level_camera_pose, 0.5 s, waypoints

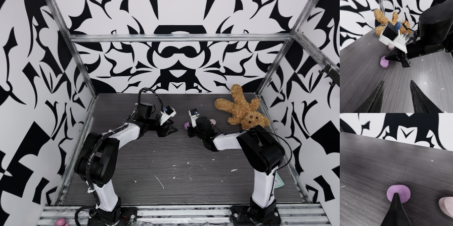R 125 817 568, -31 53 79, 93 0 36, 0. L 24 735 495, 84 47 25, 34 -11 -93, 54. Camera 879, 1 78 62, 100 -1 0
R531704392469553579593500536000 L506684374584547525534489407054

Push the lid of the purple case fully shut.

R532711393470555578593500536000 L506684374584547525534488407055
